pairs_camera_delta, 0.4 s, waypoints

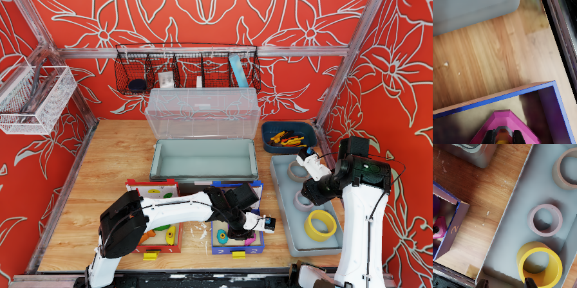R 272 137 697, -17 30 94, 90 -34 27, 25. L 118 301 803, 52 63 58, -25 76 -60, 15. Camera 877, -1 -64 -76

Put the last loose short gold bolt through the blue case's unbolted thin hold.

R: position x=+0 y=+0 z=+0 grip=+1 | L: position x=-2 y=+6 z=+6 rotation rx=-0.1 ry=-0.1 rz=+0.1 grip=-15
